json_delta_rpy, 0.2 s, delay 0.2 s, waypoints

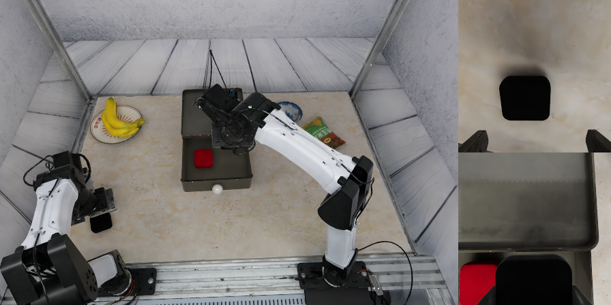R 325 -12 243, 50 7 -87, 4 -100 -6, 55. L 180 381 81, 11 5 -99, 35 -94 -1, 82. Camera -155 15 867, 57 -3 -82, -4 -100 2

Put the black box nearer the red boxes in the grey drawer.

{"right": {"position": {"x": -2.5, "y": 2.3, "z": 3.9}, "rotation": {"roll": 0.8, "pitch": -0.5, "yaw": 0.4}, "grip": 0.44}, "left": {"position": {"x": -5.7, "y": 8.2, "z": -14.0}, "rotation": {"roll": -1.5, "pitch": 1.0, "yaw": -1.0}, "grip": 0.86}}
